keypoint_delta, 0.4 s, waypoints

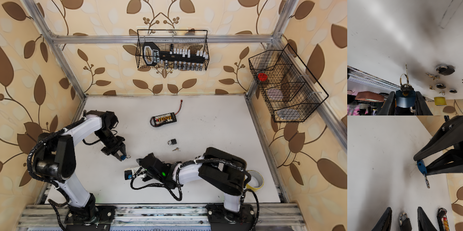R -173 814 359, -69 53 50, -2 -70 71, 33. L -255 798 390, 36 89 -28, 58 3 82, 24. Camera 892, -1 78 63, 100 1 0

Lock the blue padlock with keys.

R490482504486476511492479501 L500499502489499480515501517
